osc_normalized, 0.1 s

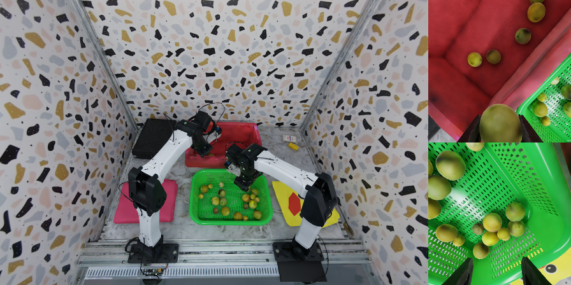R 251 -96 144, 4 -11 -99, 75 -66 10, 51. L 396 97 217, 34 -19 -92, -76 -63 -16, 40. Camera -121 69 891, 64 -2 -77, -1 -100 2

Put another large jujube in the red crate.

[-0.005, 0.010, -0.016, -0.007, 0.005, 0.000, -0.07, 0.020, 0.002, 0.000, -0.008, -0.005, 0.020, 0.24]
